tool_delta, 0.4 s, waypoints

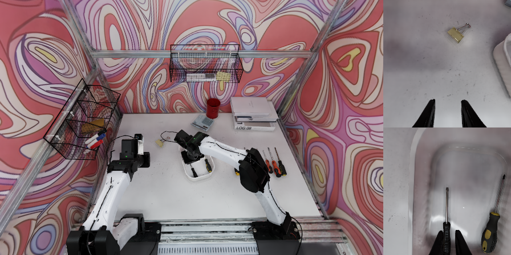R -4 819 458, -8 97 23, 93 -1 37, 14. L -233 734 422, 0 78 63, 100 -1 0, 31. Camera 898, 0 77 64, 100 0 0

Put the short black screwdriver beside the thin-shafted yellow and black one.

R483496560501501501499 L500500500500500500499
